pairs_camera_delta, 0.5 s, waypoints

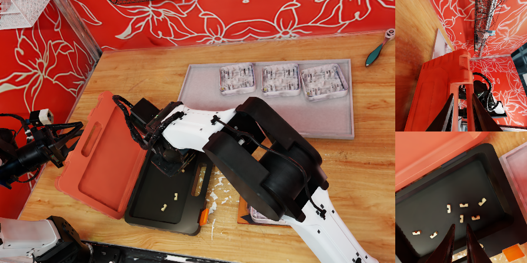R -51 82 794, 0 39 92, 65 -70 29, 21. L -278 -2 741, 83 -49 25, -7 -54 -84, 32. Camera 705, -26 -56 -79

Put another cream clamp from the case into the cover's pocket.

R: position x=+8 y=+15 z=+21 rotation rx=+0.7 ry=+0.3 rz=+1.7 grip=+1 | L: position x=+0 y=+0 z=+0 rotation rx=-0.1 ry=+0.0 rz=-0.1 grip=+1
